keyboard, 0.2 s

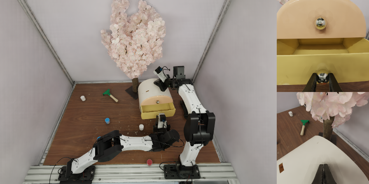R 100 625 603, -67 51 54, 61 -3 79, 0. L 115 749 409, -5 11 99, 100 0 5, 23. Camera 890, -2 77 64, 100 3 0

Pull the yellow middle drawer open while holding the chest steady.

R> r1 L> d2 s12 i1 e1 x7
